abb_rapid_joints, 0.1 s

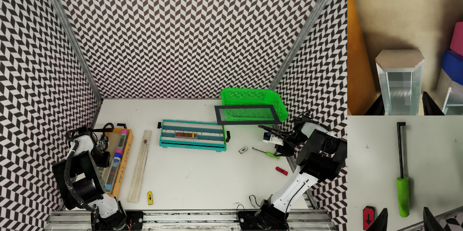R joints -33 110 77 -56 -10 -97, 310 -470 54, 9 14 -99, 90 -44 2, 42. L joints 28 89 54 -53 2 31, 235 422 60, 4 0 -100, -8 -100 0, 44. Camera -129 80 883, 63 -1 -77, -1 -100 1
T_ROB_R: MoveAbsJ [-33.5,109.9,77.0,-56.5,-10.3,-97.1], vmax, fine, tool0;
T_ROB_R: g_MoveTo 42.1;
T_ROB_L: MoveAbsJ [27.6,88.8,54.3,-52.5,2.1,31.3], vmax, fine, tool0;
T_ROB_L: g_MoveTo 44.4;

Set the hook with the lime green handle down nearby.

T_ROB_R: MoveAbsJ [-33.5,109.9,77.0,-57.1,-10.3,-97.1], vmax, fine, tool0;
T_ROB_R: g_MoveTo 41.7;
T_ROB_L: g_MoveTo 44.6;
